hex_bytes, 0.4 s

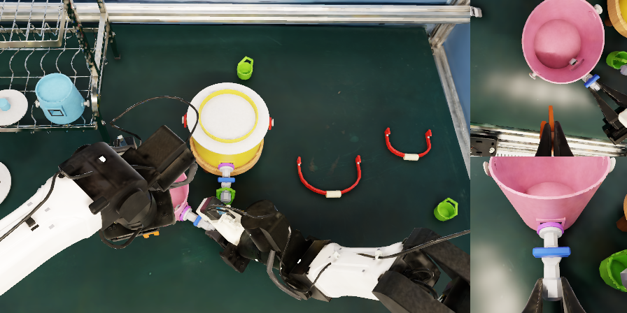R 1 833 241, -67 63 39, 51 0 86, 19. L -111 707 221, 1 99 15, 97 -5 24, 4. Camera 866, 4 90 43, 100 -5 0

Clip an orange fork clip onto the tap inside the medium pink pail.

800800800800800800F2491B93A80389784046CFFF
